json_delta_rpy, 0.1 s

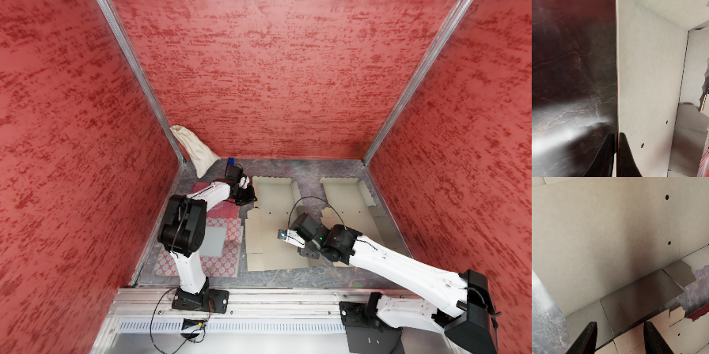R 207 -61 134, 39 16 -90, 92 -15 37, 40. L 414 151 60, 28 -53 -80, 12 -81 57, 2. Camera -43 67 800, 63 4 -77, 8 -100 1

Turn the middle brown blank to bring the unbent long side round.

{"left": {"position": {"x": -7.1, "y": 7.2, "z": 0.5}, "rotation": {"roll": 2.2, "pitch": 0.6, "yaw": 3.5}, "grip": 0.00}}
